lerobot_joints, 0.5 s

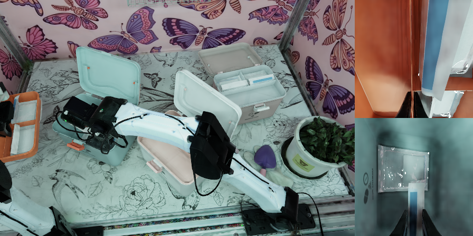R joints 64 144 137 -60 17 -4, 291 196 93, 41 23 -88, 85 -45 27, 17. L joints 25 95 94 -90 -1 17, 260 429 196, -1 0 -100, 14 -99 0, 2. Camera -128 5 782, 55 -6 -83, -10 -99 0
{"right_j1.pos": 64.3, "right_j2.pos": 143.5, "right_j3.pos": 137.2, "right_j4.pos": -60.1, "right_j5.pos": 16.6, "right_j6.pos": -4.1, "right_grip.pos": 18, "left_j1.pos": 25.1, "left_j2.pos": 95.1, "left_j3.pos": 94.4, "left_j4.pos": -89.7, "left_j5.pos": -0.9, "left_j6.pos": 16.8, "left_grip.pos": 3}

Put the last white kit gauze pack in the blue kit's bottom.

{"right_j1.pos": 64.3, "right_j2.pos": 143.5, "right_j3.pos": 137.2, "right_j4.pos": -60.1, "right_j5.pos": 16.6, "right_j6.pos": -4.1, "right_grip.pos": 33, "left_j1.pos": 25.1, "left_j2.pos": 95.1, "left_j3.pos": 94.4, "left_j4.pos": -89.7, "left_j5.pos": -0.9, "left_j6.pos": 16.8, "left_grip.pos": 0}
